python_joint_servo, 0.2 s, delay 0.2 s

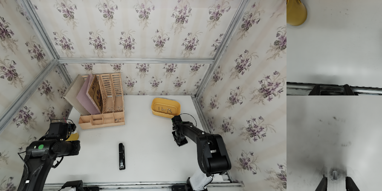R joints 5 101 55 -43 12 79, 290 -302 20, 6 -19 -98, -96 -29 0, 22. L joints 4 56 64 -79 0 0, 181 314 211, 33 3 -94, 7 -100 -1, 28. Camera -63 -26 883, 68 -3 -73, -2 -100 2
right.servo_j([0.087, 1.758, 0.961, -0.757, 0.201, 1.383])
right.gripper.move(0.022)
left.servo_j([0.062, 0.969, 1.109, -1.377, 0.008, 0.004])
left.gripper.move(0.028)

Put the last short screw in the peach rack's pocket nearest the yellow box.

right.servo_j([0.085, 1.788, 0.965, -0.740, 0.200, 1.372])
right.gripper.move(0.011)
